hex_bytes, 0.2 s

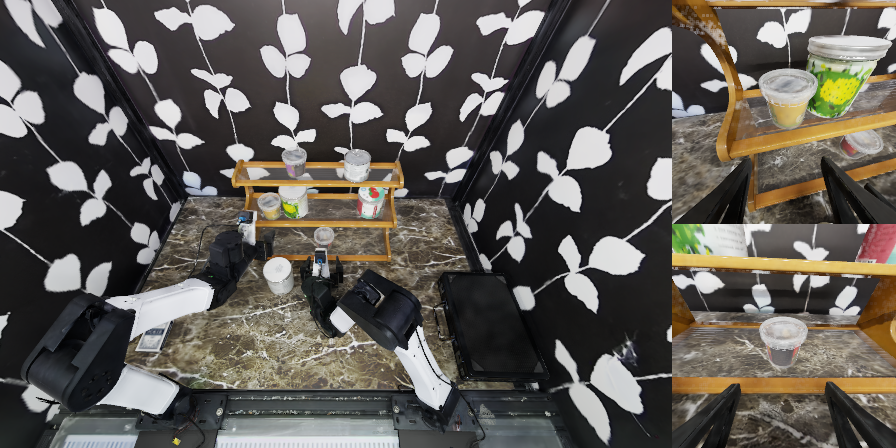R -36 737 455, 0 17 99, 100 -1 0, 87. L -221 629 486, 18 31 93, 98 1 -20, 71. Camera 797, 1 77 64, 100 -1 0

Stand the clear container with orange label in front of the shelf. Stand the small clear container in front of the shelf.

7F88098098008008001268117FF8058008008003D8
